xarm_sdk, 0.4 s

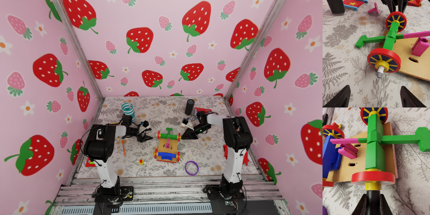R 318 -111 51, -18 80 -57, 88 -13 -45, 19. L 344 122 58, 14 -88 -45, -98 -18 3, 69. Camera -132 66 863, 67 -2 -74, -2 -100 1
right.set_servo_cartesian([317.7, -111.5, 50.8, -142.0, -43.2, 53.8])
right.set_gripper_position(169)
left.set_servo_cartesian([343.5, 122.5, 57.8, 176.0, -63.2, -76.3])
left.set_gripper_position(606)

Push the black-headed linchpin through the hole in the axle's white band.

right.set_servo_cartesian([318.8, -113.3, 50.0, -142.3, -42.9, 53.8])
right.set_gripper_position(0)
left.set_servo_cartesian([353.7, 132.3, 58.6, 168.0, -48.7, -52.1])
left.set_gripper_position(488)
